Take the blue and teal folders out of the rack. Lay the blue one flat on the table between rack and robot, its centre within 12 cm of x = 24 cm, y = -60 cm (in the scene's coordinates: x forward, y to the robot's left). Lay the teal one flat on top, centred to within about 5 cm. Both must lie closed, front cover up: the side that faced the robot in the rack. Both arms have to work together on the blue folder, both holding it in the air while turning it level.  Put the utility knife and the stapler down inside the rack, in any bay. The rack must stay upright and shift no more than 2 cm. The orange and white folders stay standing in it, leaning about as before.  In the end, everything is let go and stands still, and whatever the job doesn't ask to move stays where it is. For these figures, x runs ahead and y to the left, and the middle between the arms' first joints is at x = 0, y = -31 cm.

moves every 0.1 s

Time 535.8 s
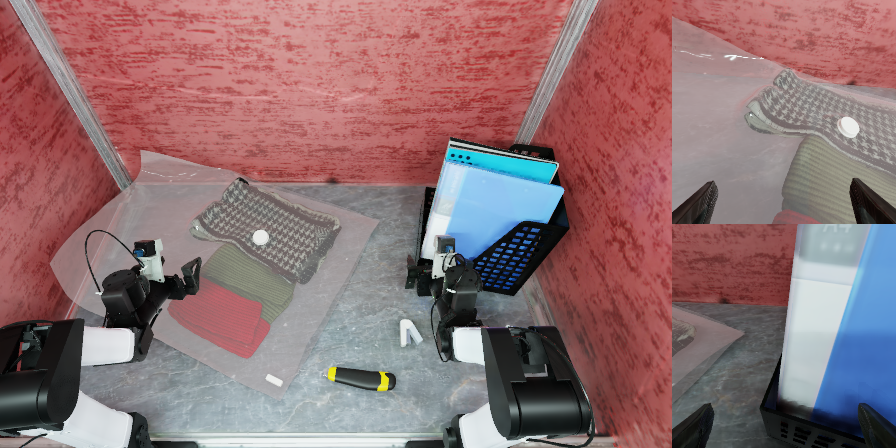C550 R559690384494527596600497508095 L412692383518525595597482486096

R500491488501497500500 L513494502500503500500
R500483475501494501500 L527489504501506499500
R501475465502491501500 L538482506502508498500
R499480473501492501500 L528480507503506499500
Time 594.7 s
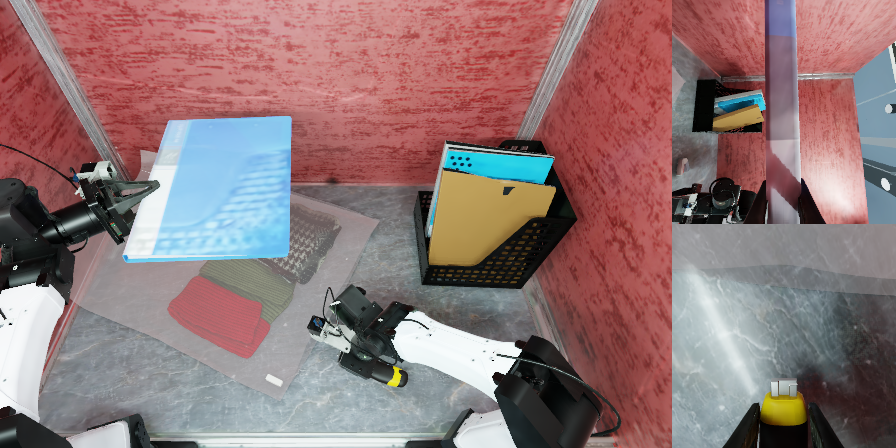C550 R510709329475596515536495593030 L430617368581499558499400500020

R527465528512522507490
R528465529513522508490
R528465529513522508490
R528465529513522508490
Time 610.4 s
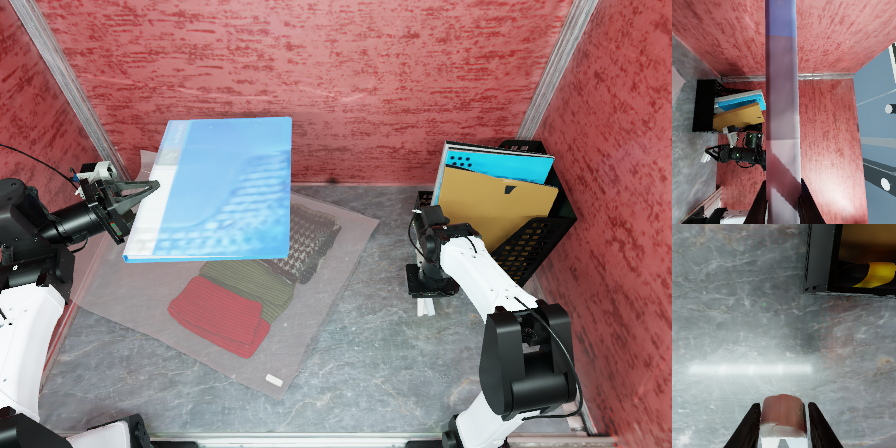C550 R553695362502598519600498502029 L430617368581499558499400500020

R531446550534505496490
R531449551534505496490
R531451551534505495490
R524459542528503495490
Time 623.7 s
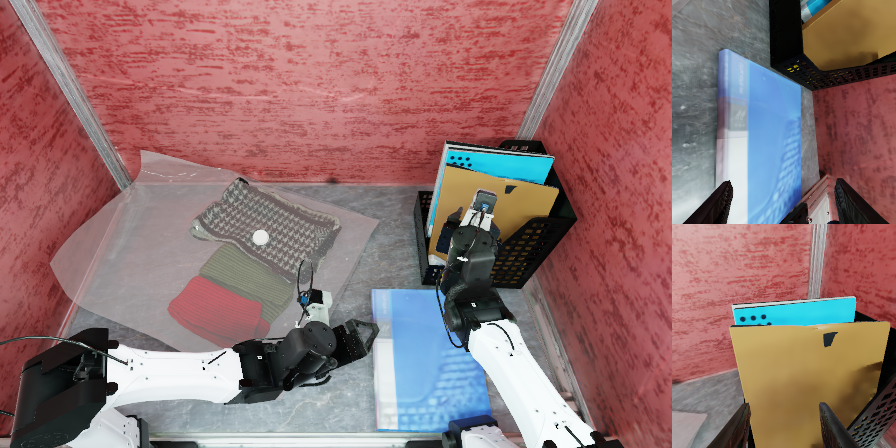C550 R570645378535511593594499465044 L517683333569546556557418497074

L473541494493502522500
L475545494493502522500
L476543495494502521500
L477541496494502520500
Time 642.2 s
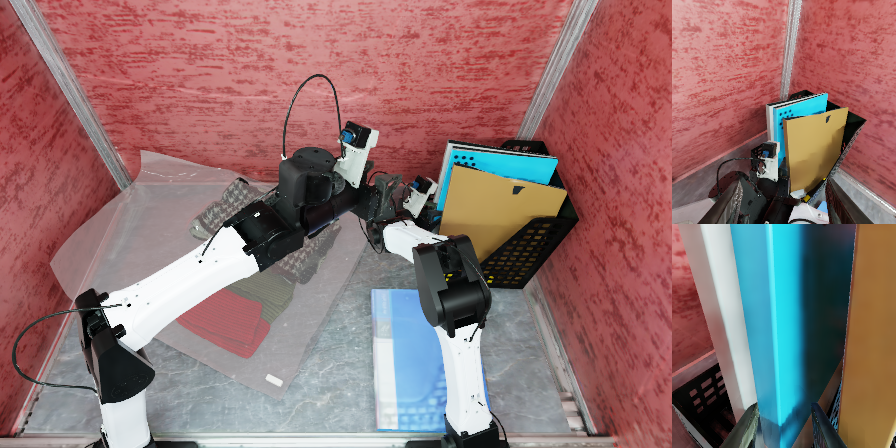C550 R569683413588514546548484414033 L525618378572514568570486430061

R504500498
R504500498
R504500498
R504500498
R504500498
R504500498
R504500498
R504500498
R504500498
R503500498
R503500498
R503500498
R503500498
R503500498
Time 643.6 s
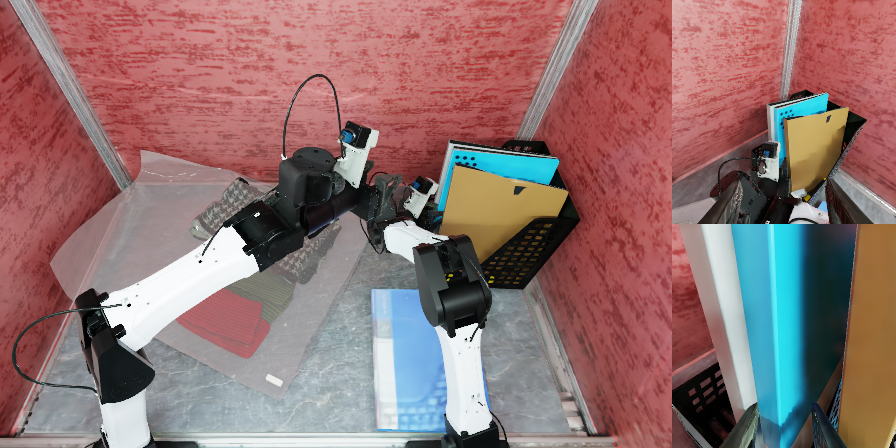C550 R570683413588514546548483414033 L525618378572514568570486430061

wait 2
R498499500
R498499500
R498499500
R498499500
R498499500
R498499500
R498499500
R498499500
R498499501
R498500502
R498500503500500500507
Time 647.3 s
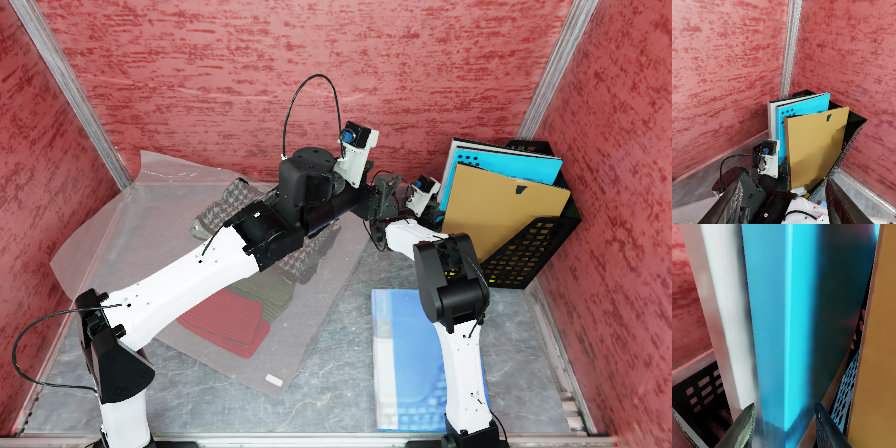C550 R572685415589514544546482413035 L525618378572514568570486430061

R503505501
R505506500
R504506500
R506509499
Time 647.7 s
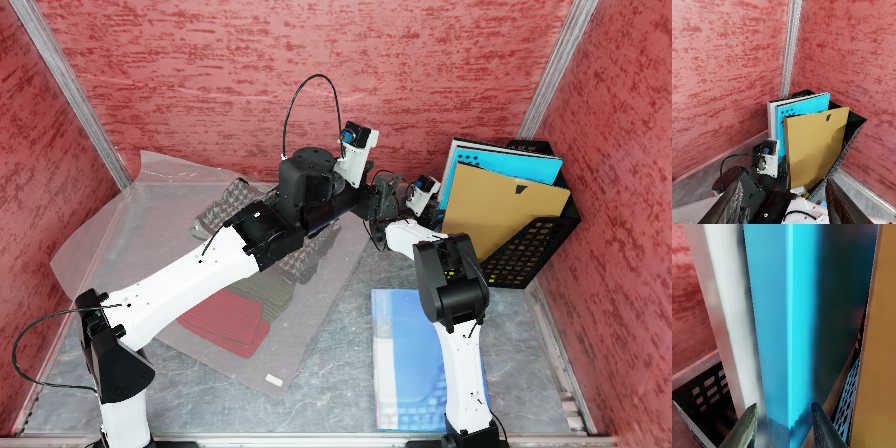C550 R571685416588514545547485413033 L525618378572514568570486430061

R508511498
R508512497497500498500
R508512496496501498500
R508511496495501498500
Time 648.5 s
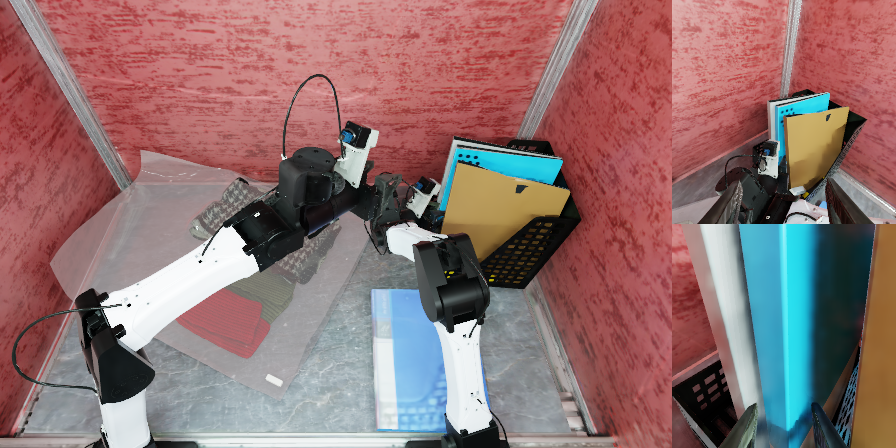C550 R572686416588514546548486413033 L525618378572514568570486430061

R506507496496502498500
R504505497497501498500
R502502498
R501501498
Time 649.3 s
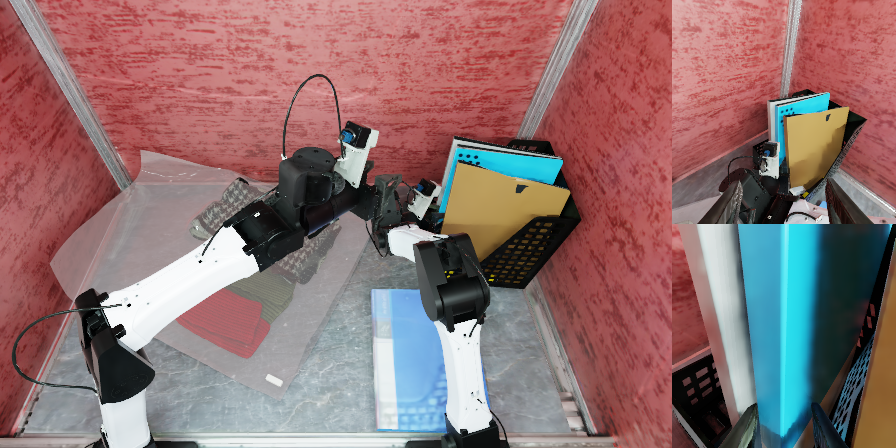C550 R573688416588514546548481414033 L525618378572514568570486430061

R501499499
R501498499
R501498499
R501498499
R501498499
R501494499501503499500
R500491499502505498500
R500487499502506497500
R500483498502507496500
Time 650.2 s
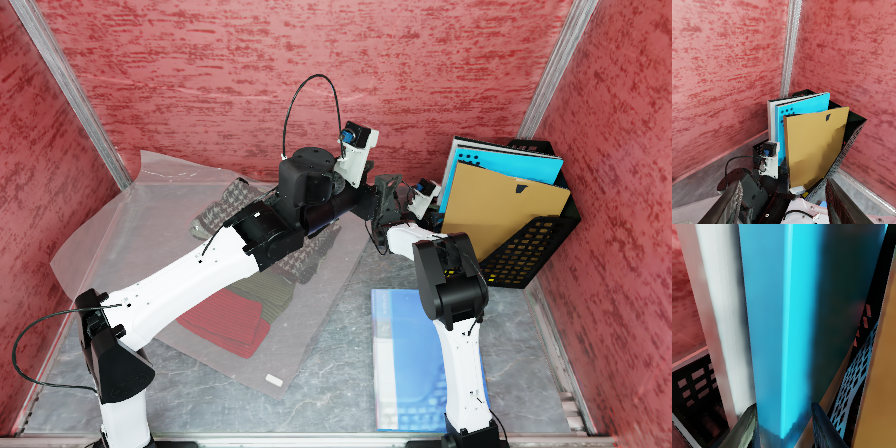C550 R573688415589513543545480413033 L525618378572514568570486430061

R499481498503507496500
R498478498503507495500
R499484497503506496500
R499490496502504497500
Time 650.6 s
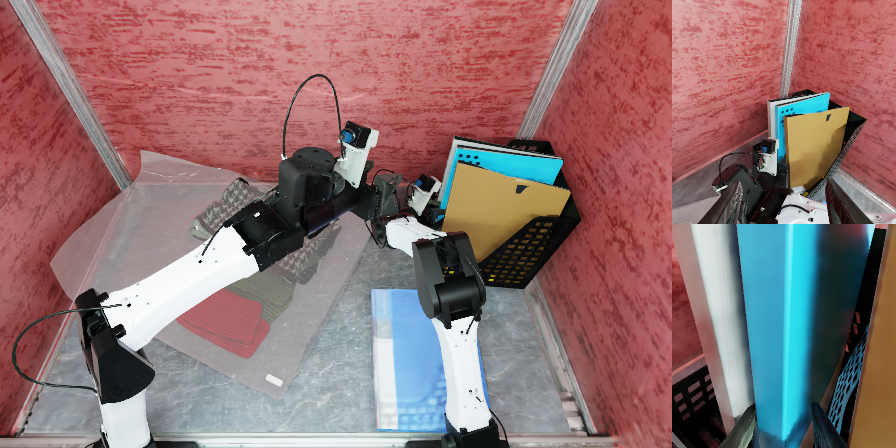C550 R574685416591511539540480411033 L525618378572514568570486430061

R499493496502503498500
R498493496501502498500
R498493496501502498500
R498493496501502498500
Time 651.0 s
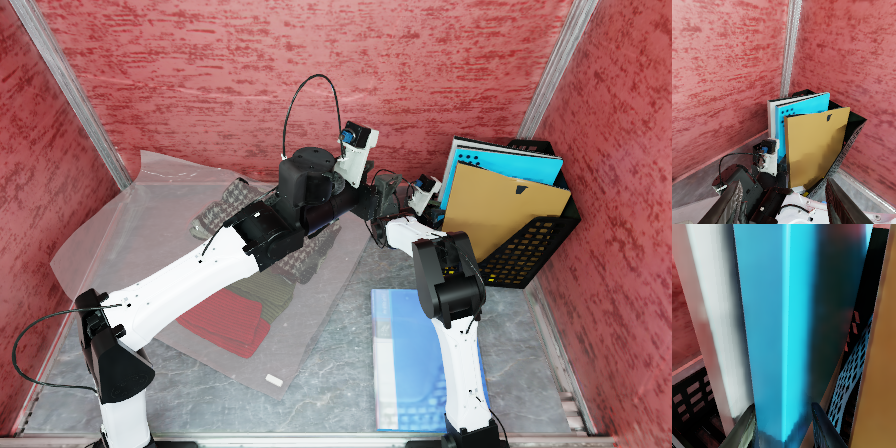C550 R574685416592510539540481410033 L525618378572514568570486430061

R498493496501502498500
R498493497501502498500
R498494499
R498494500
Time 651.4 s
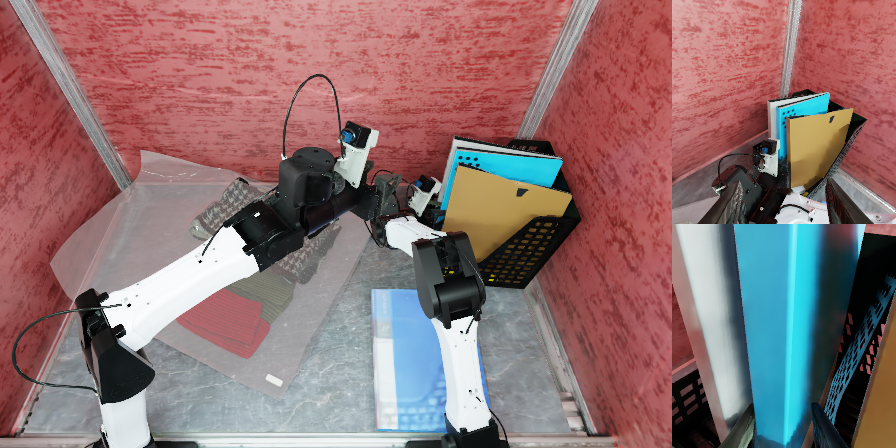C550 R574684414593509537538480410033 L525618378572514568570486430061

R497496501
R497498501
R497499502
R498500502
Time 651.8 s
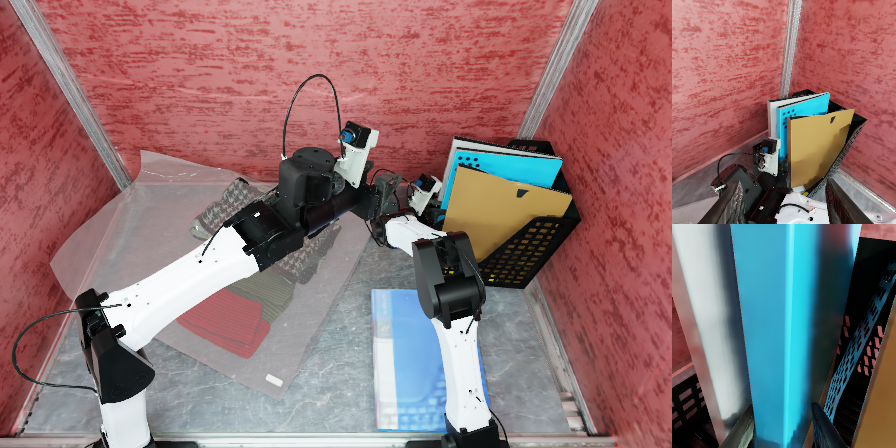C550 R574683414593508536537480409033 L525618378572514568570486430061

hold
R499502501
R499502501
R499502501
R499502501
R499502501
R499502501
R500502501
R500505501
R500508500
R501511500
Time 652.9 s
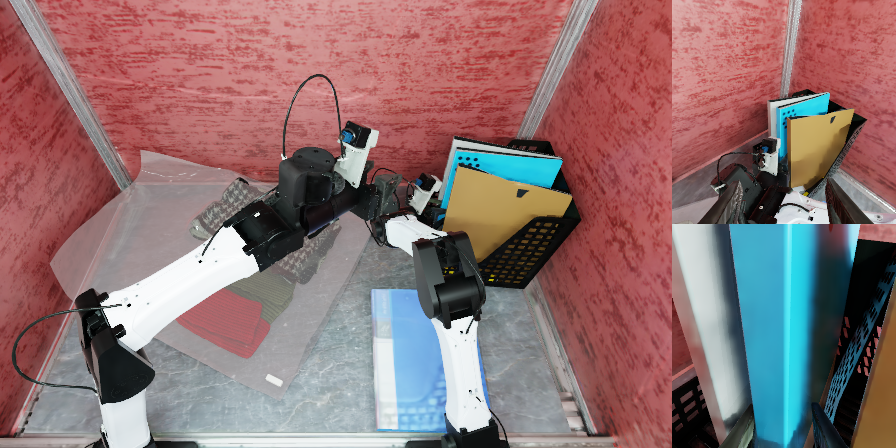C550 R574683414593507536537481409033 L525618378572514568570486430061

R501514500
R501514499
R501515499498499499500
R502515499
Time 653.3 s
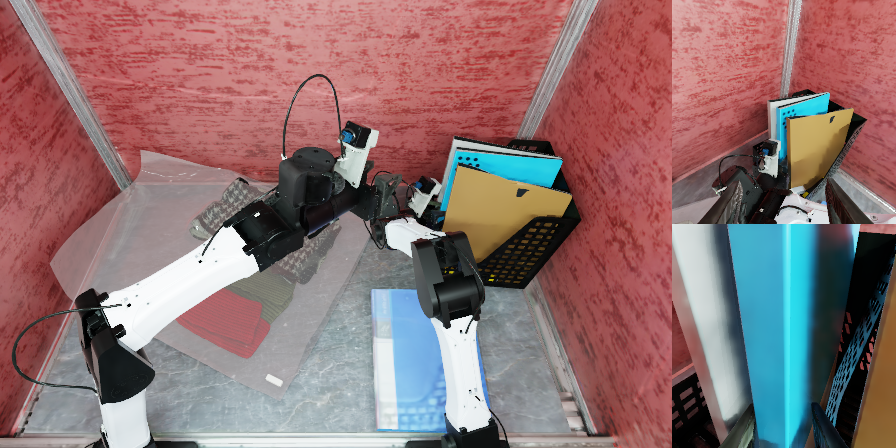C550 R574685414593507536537482409033 L525618378572514568570486430061

R501512499
R501508500
R501506500
R501506500
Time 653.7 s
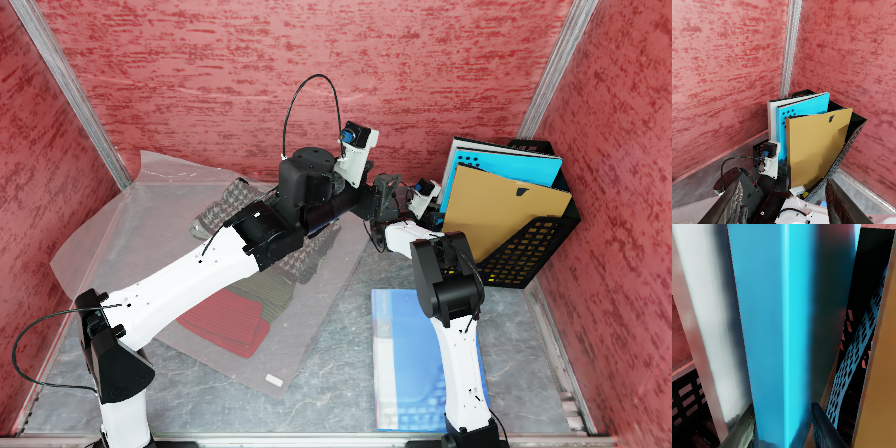C550 R574686414593507537537482409033 L525618378572514568570486430061

R502506499
R502506499
R501506499498500500495
R500504500499500500495
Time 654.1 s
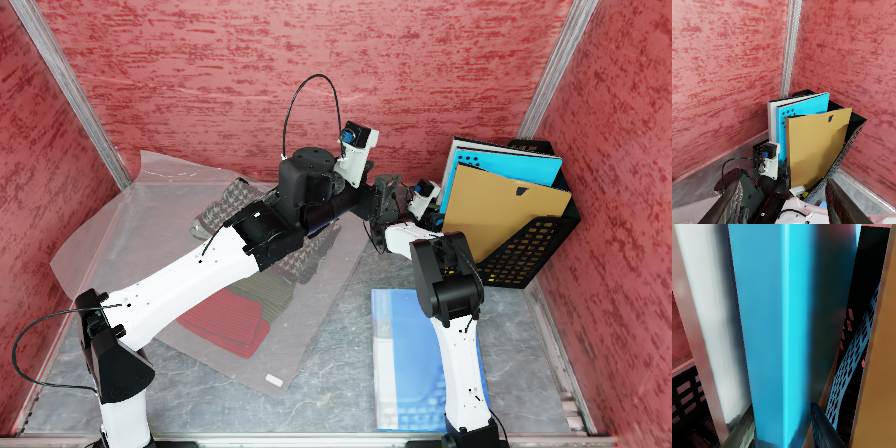C550 R574687414593507537537481409032 L525618378572514568570486430061

R500503500499499500495
R500503500499499500495
R500503500499499500495
R500503500499499500506
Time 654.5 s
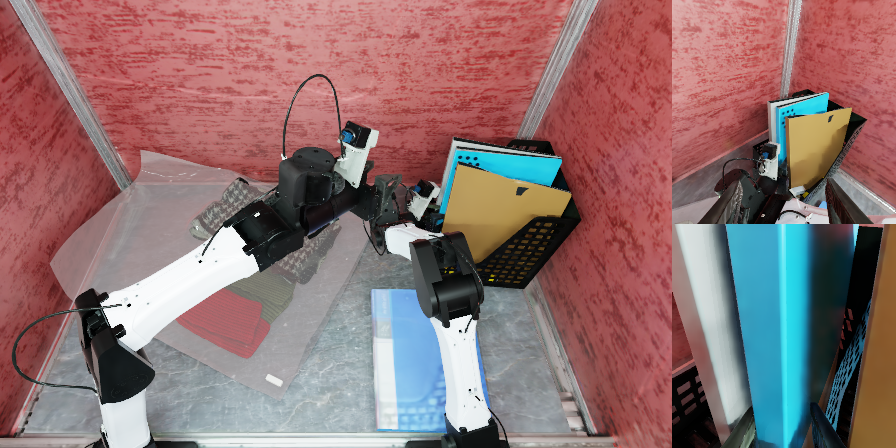C550 R574687414593506537537482409032 L525618378572514568570486430061

R500503500
R500503500
R500502500
R500502500
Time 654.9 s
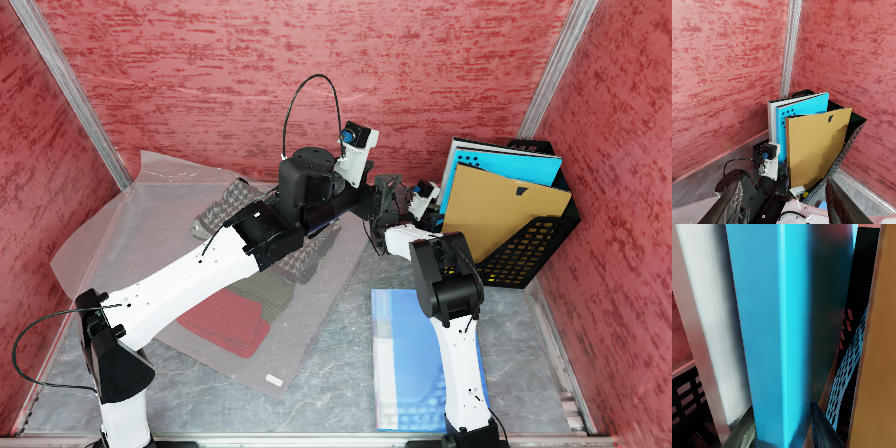C550 R574687414593506537537482409031 L525618378572514568570486430061

R499502500
R499502500
R500502500
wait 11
R498494501
R496487502
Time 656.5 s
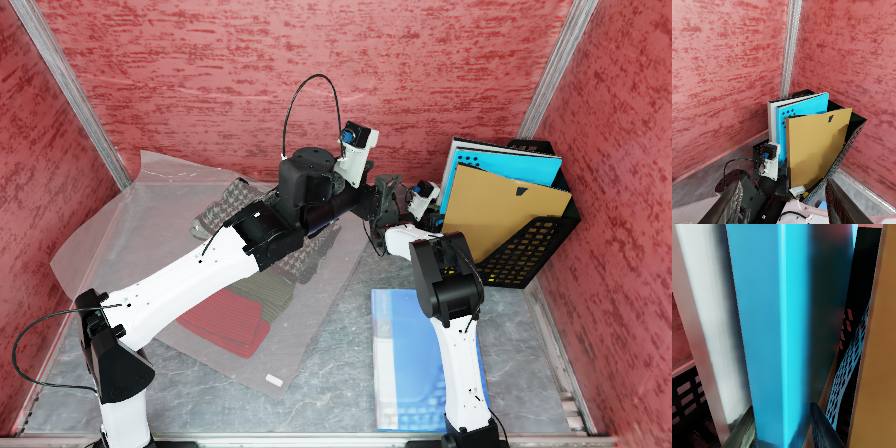C550 R574687414593506537537482409031 L525618378572514568570486430061

R494480502
R494473503
R492466504
R491459506
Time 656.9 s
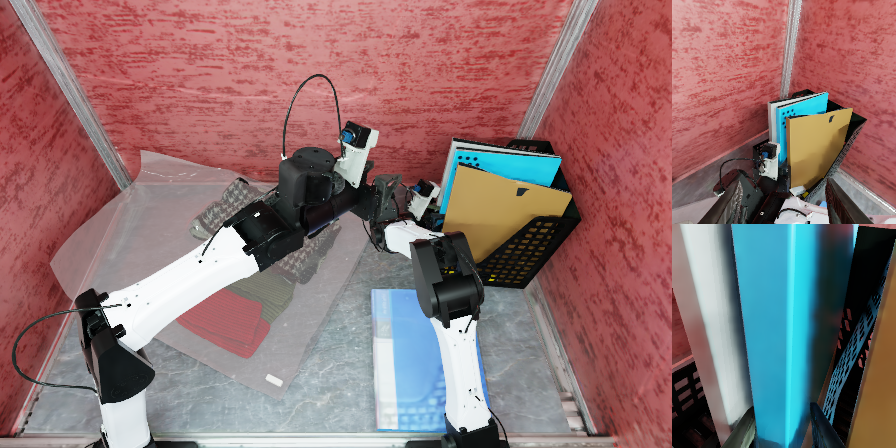C550 R574687414593508536537479410031 L525618378572514568570486430061

R491452507503500500500
R490448507504500499500
R491444505505501499500
R492441504506501498500
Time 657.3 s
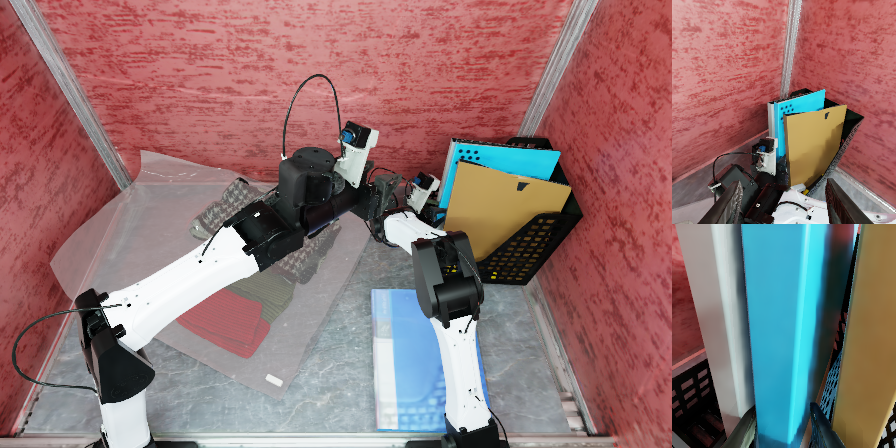C550 R573683415592511537539476411031 L525618378572514568570486430061

R493437503507501498500
R494437502507502498500
R495432502508502498500
R495429502509502498500
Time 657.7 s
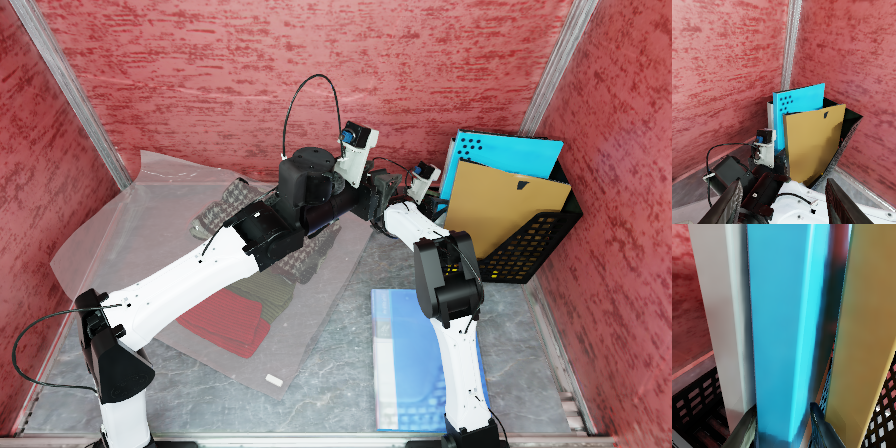C550 R572677417592512537539474412031 L525618378572514568570486430061

R496441500509502497500
R496446499510502497500
R496448499511502498500
R496448499511502498500
R496448499511502498500
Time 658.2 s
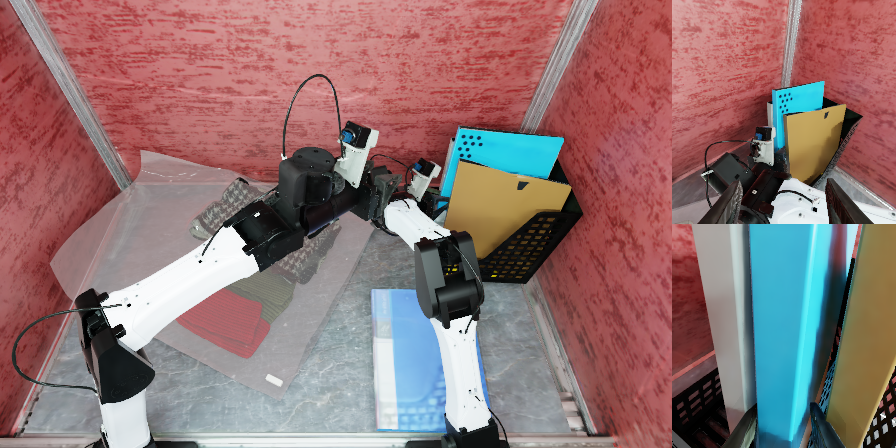C550 R572675417592513537539473412031 L525618378572514568570486430061

R496448499511502498500
R497452498511502498500
R497462497510502498500
R498477497509503498506
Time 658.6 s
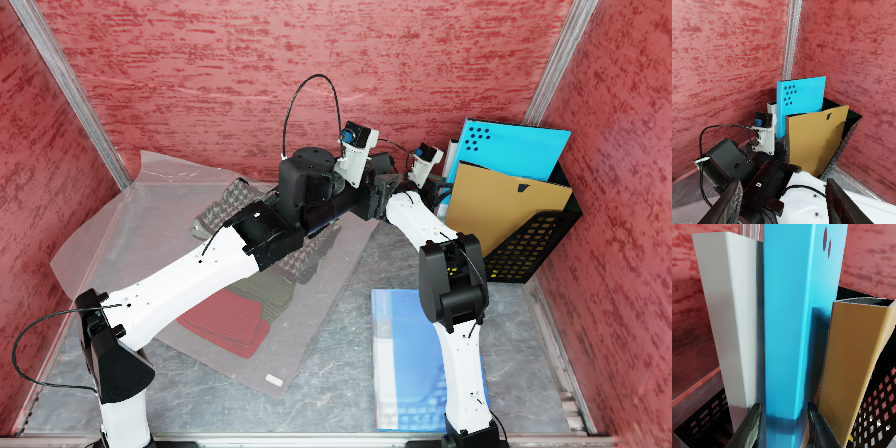C550 R571664417591511539540477412028 L525618378572514568570486430061

R501495499506503498506
R506512500501503499500
R505519501498502499506
R504520501496501499500
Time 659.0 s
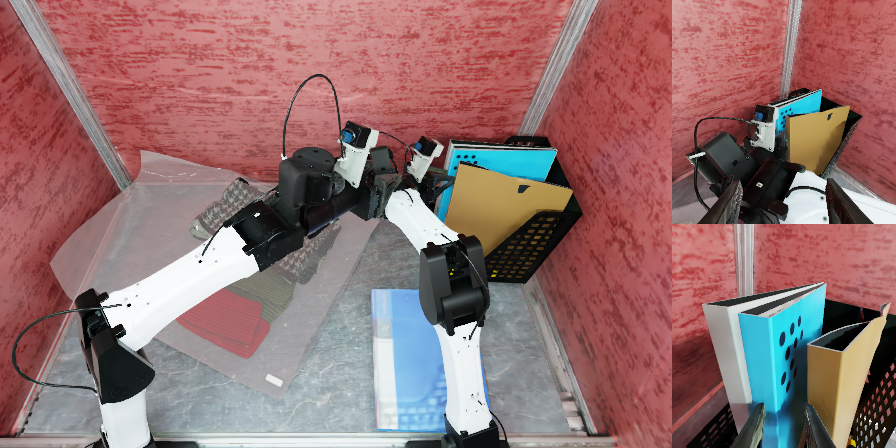C550 R570658416592506538539484409023 L525618378572514568570486430061

R504520502496501500506
R503519502496500500500
R503514502497500500506
R503506501
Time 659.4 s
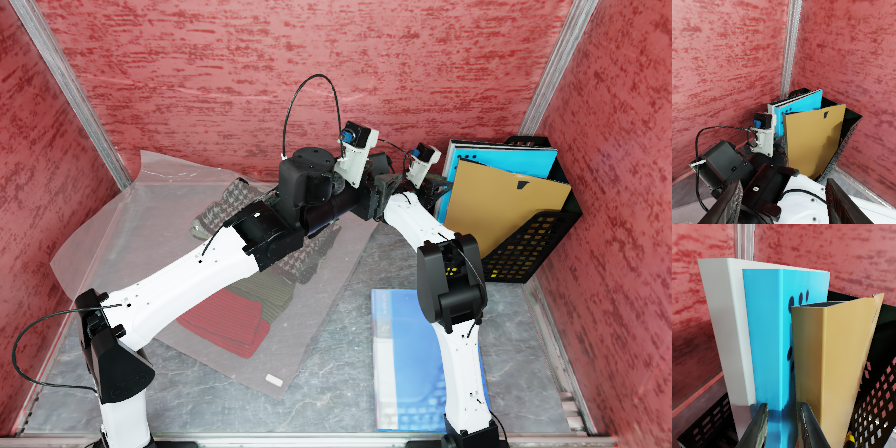C550 R570663416593506537538480410018 L525618378572514568570486430061

R502500501500500501506
R502499501
R502499501500500501506
R501499502
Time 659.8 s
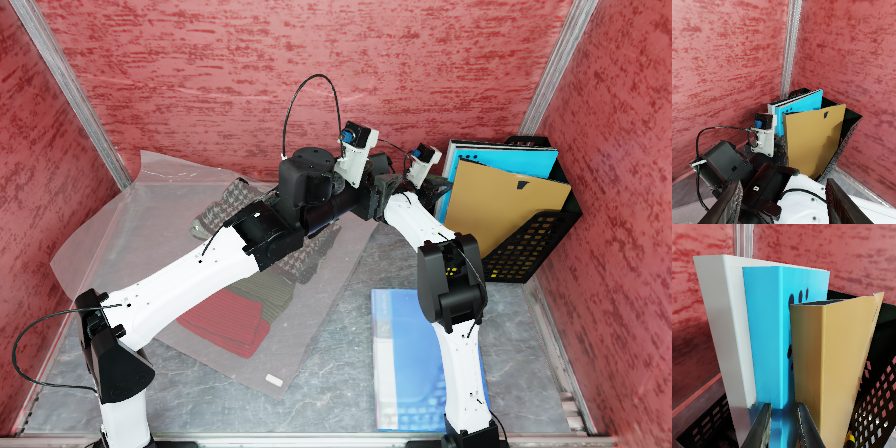C550 R570663416593507537538481409014 L525618378572514568570486430061

R501499502500500500506
hold
R501498500500500500506
hold
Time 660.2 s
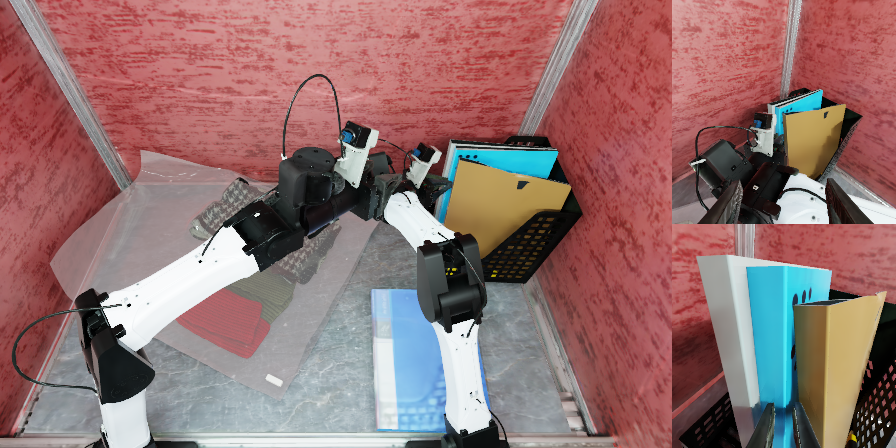C550 R570663417592507538538481410010 L525618378572514568570486430061

R501499500500500500506
R501499499
R502499499500500500506
R502499499
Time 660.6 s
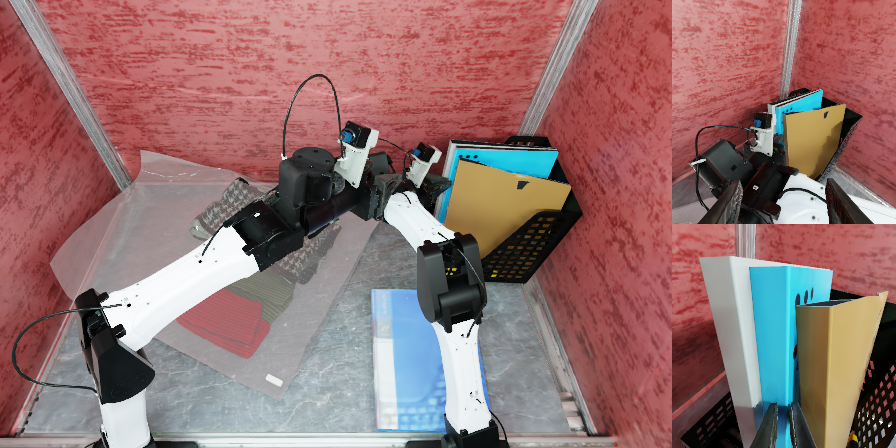C550 R570663417592507538539482410006 L525618378572514568570486430061

R502499499499501500506
R502499498
R501499498
R501501499500500499506
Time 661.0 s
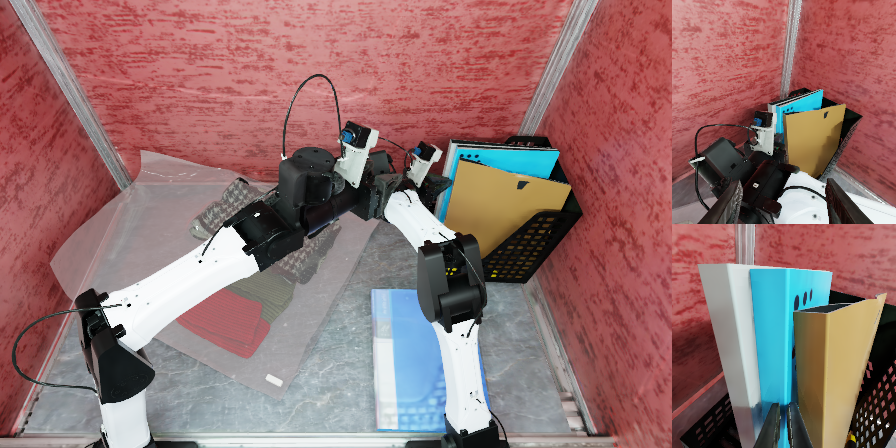C550 R570662417592508538538481410004 L525618378572514568570486430061

hold
R501502499
R501498499499500500506
R501497499
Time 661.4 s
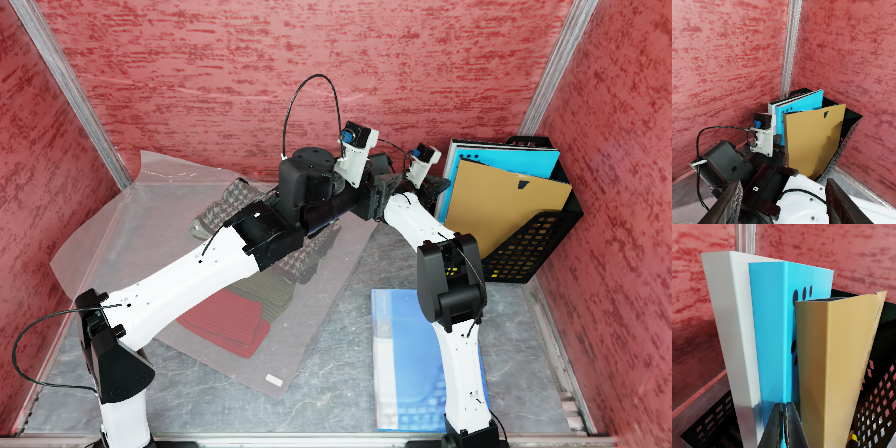C550 R570663417592507538538480410000 L525618378572514568570486430061

R501497499
R501497499501500500506
R500497500
R500497500
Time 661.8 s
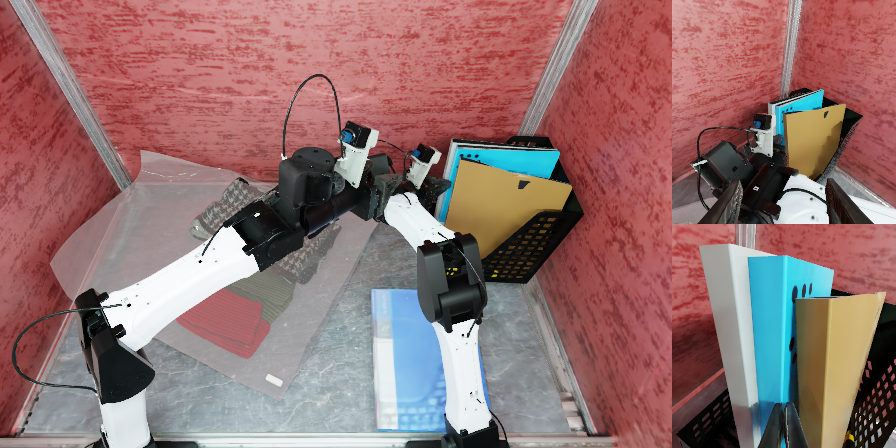C550 R570664417593507537538479410000 L525618378572514568570486430061

R500496500
R500496500
R490495496502497501490
R480495493501493501500
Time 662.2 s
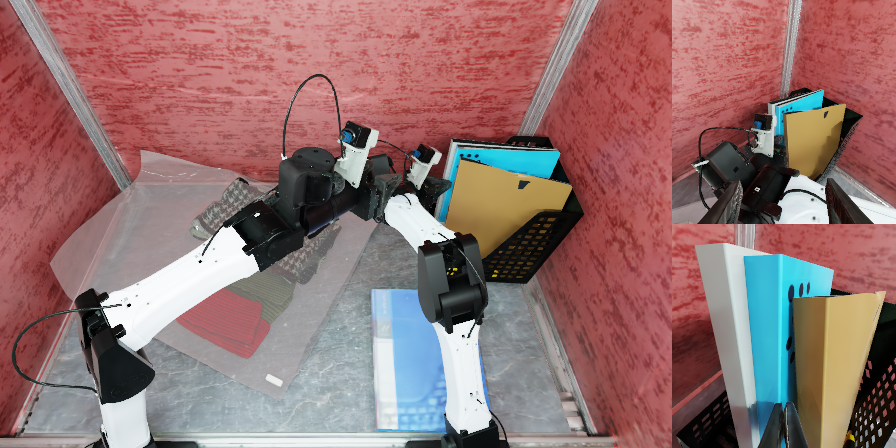C550 R571664417592507537538479410000 L525618378572514568570486430061

R478498483503492503514
R475500477506491506507
R480504471509494509507
R489509465511498512500
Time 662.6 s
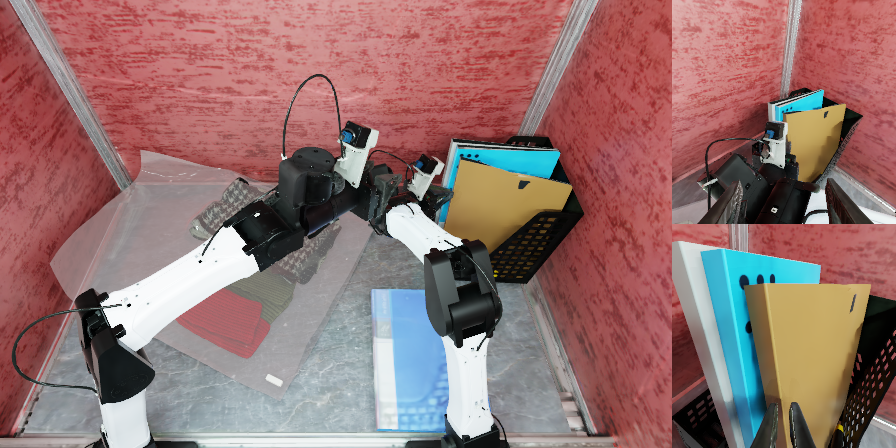C550 R570663407591509540541484410008 L525618378572514568570486430061

R492513469508499511500
R498521467505501512506
R503525466503504513506
R502521472502503512500
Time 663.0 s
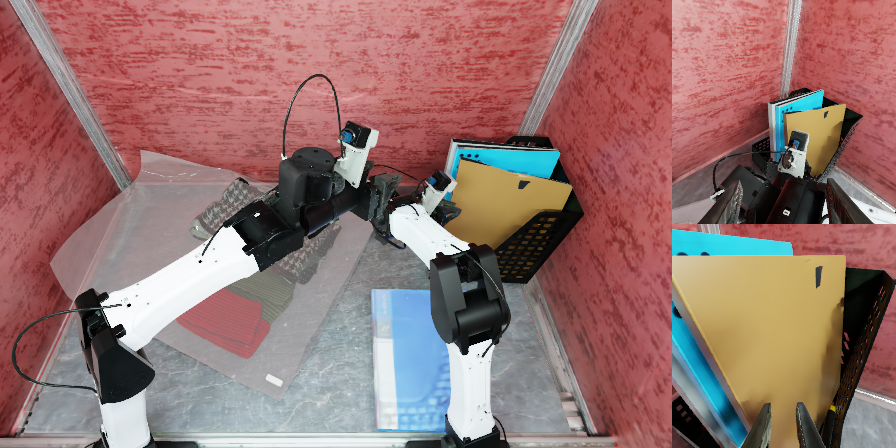C550 R572666399591514538539494408014 L525618378572514568570486430061

R509521474500506513505
R518521475498509515505
R516518479497508512500
R515517482497509512500
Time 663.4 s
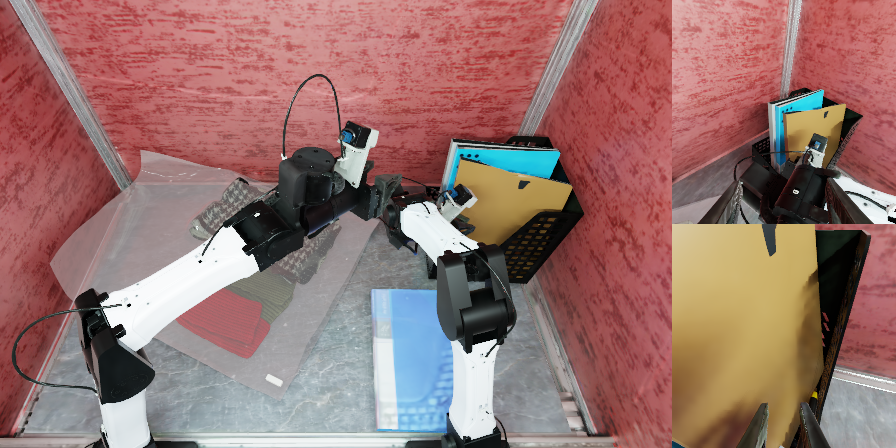C550 R581673391592526528529499404019 L525618378572514568570486430061

R510515485498509512500
R508514487498508511500
R504514490497506509500
R501516492495505507507
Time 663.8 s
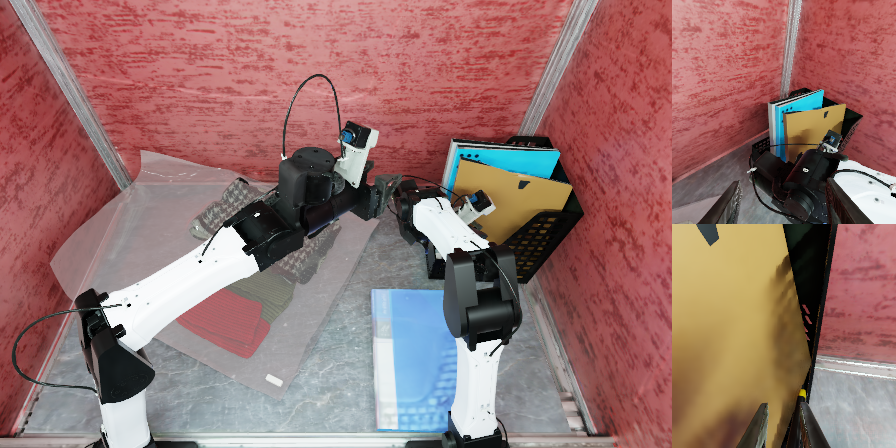C550 R587674387592535519519503402020 L525618378572514568570486430061

R499515494495505506507
R499515495495505505500
R499517495494504505500
R498517495494503504500
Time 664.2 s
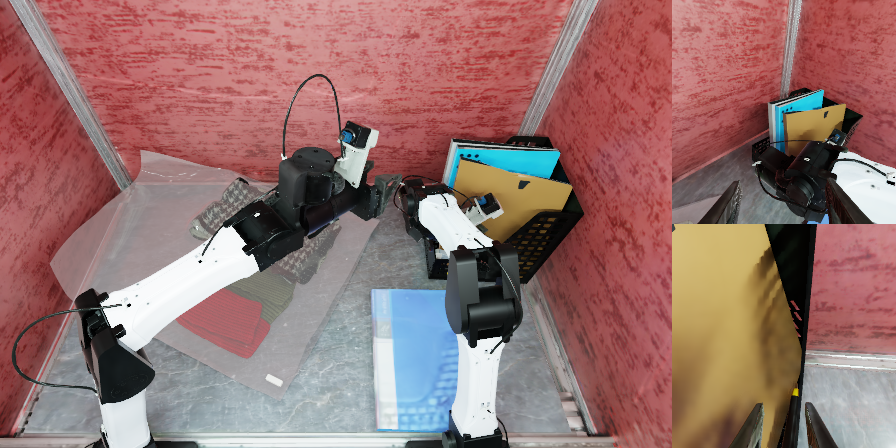C550 R590676386591539513513504401025 L525618378572514568570486430061

R497515496494503504500
R497514496494503504500
R496514497494503504500
R494513497494501503500
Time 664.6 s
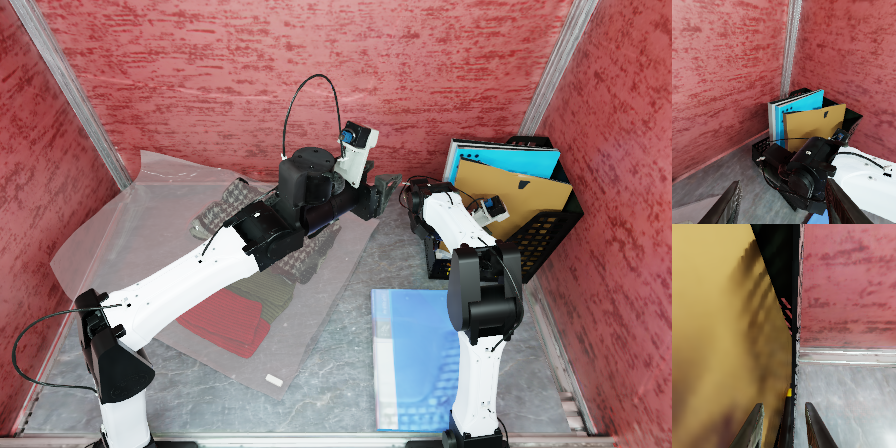C550 R592677384590542509508504400025 L525618378572514568570486430061

R492512499494500502500
R491511500494499501500
R491510500494499501500
R491510501495499501500
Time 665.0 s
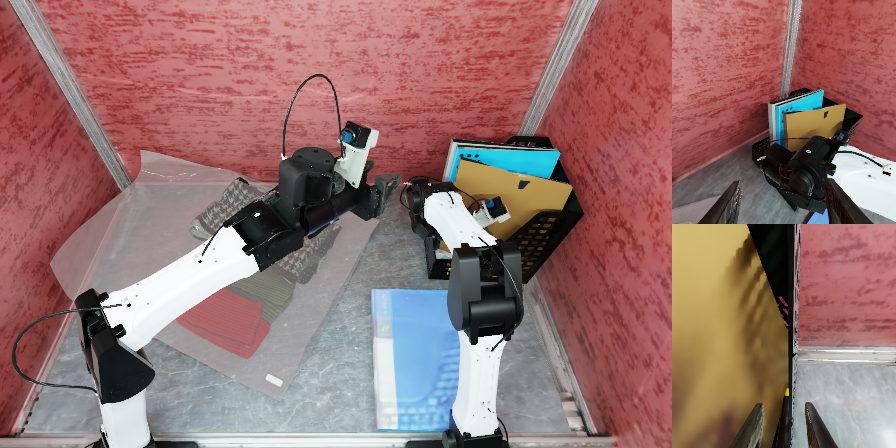C550 R592677384590543508507504400025 L525618378572514568570486430061

R491510501495499500500
R491509501495499500500
R493505500497499500500
R494501500
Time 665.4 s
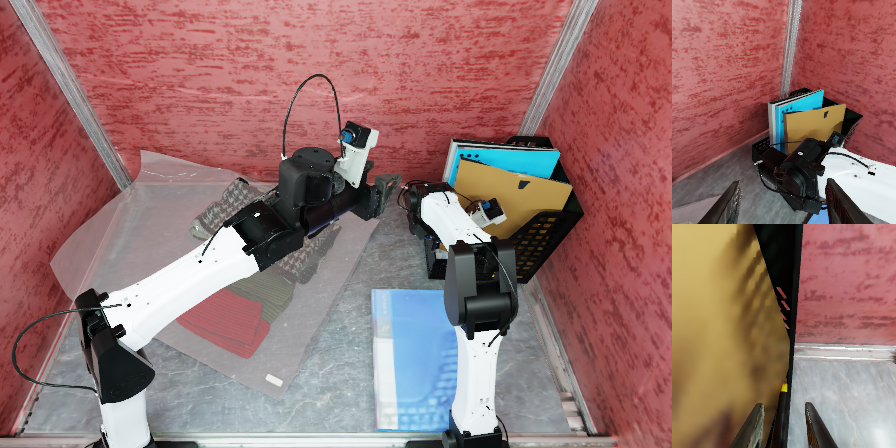C550 R591680384590544506507499400025 L525618378572514568570486430061

R496499500
R498498500
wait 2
R504506500500502501500
R509513499500505501500
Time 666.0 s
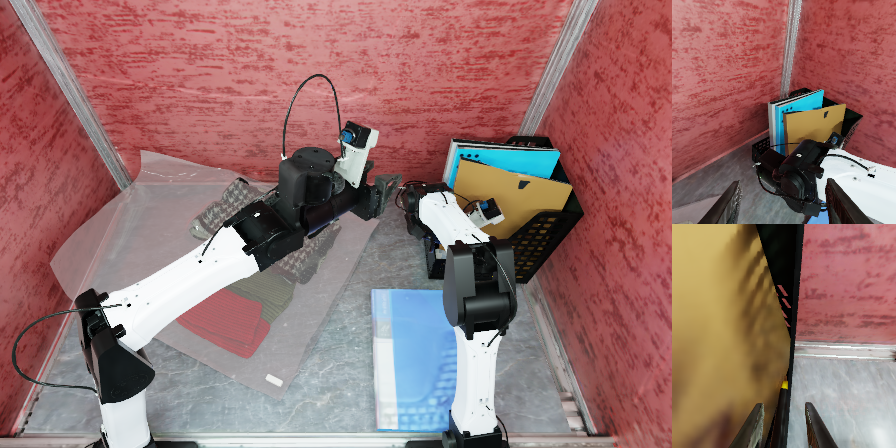C550 R590680384590544506507499400025 L525618378572514568570486430061

R513520499500507502495
R516526499500508502495
R519528498500509503494
R519526499501509503500
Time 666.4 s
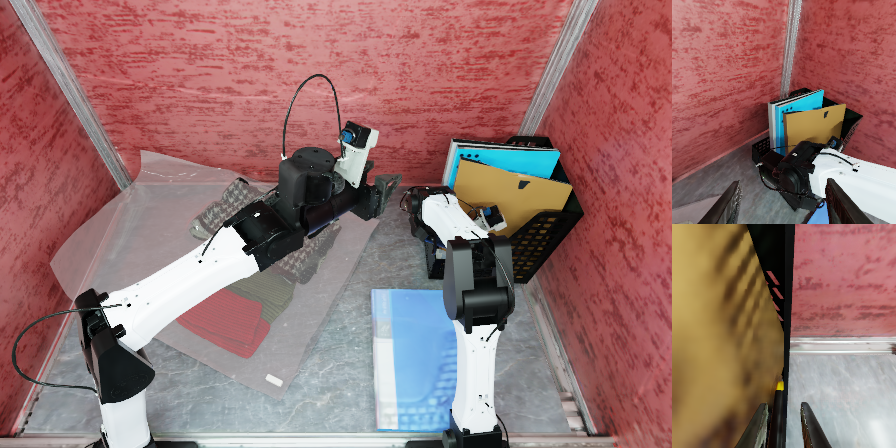C550 R593686383589545500501498400020 L525618378572514568570486430061

R514520500501507502500
R508513502502505501500
R505506503502503501500
R504503502502502500494
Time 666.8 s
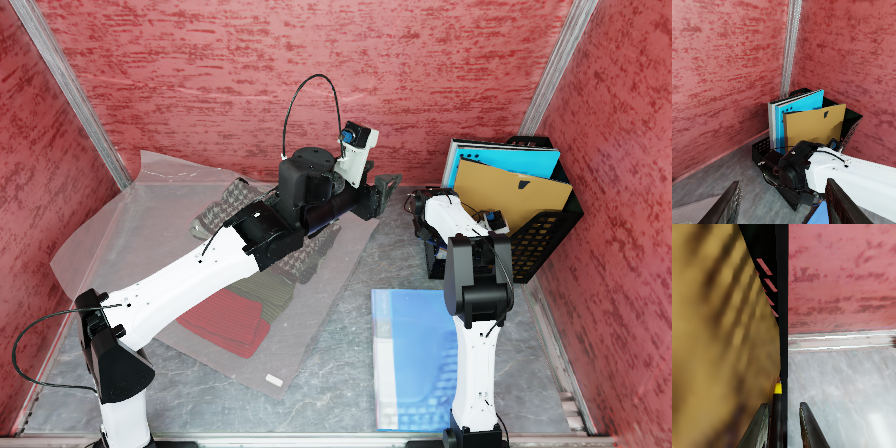C550 R595690383588547496496499400018 L525618378572514568570486430061

R504503500501501500494
R504504500500501500491
R504504500499501500492
R504504500499501500495
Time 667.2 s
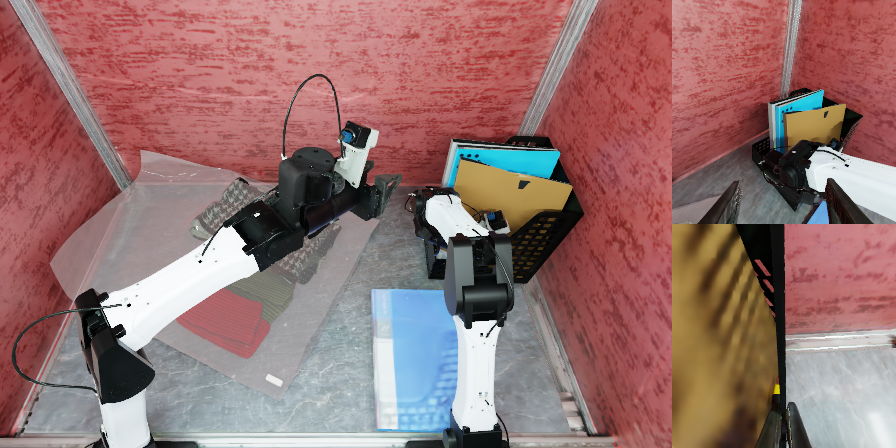C550 R595690383588547496496499400003 L525618378572514568570486430061

R503504501
R503504501
R503504501
R503504501
R503504501
R500504498
R498503495
R496503492
R493504489
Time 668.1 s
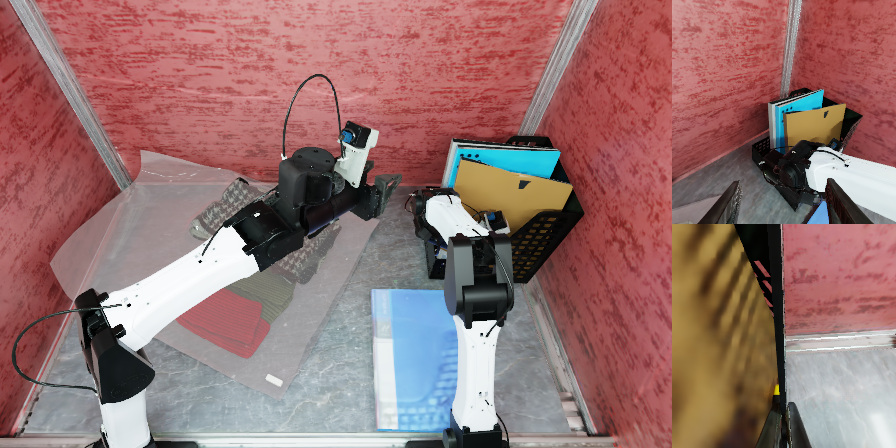C550 R596690383589546496496500400003 L525618378572514568570486430061

R492504487
R490504485
R489504484499501504500
R488503482499501504500
